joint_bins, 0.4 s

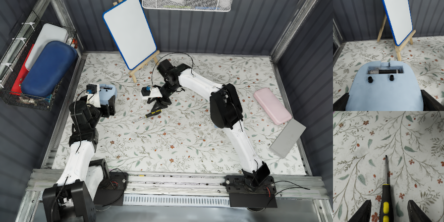R joints 39 142 124 -57 -42 -68, 333 122 73, -30 64 -71, 91 41 -2, 46. L joints 13 47 16 14 17 7, 311 322 172, 95 -9 -28, -10 -100 -1, 88. Camera -169 45 885, 51 0 -86, 3 -100 1

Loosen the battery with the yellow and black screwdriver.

135 131 115 149 130 136 104 128 128 128 128 128 128 129
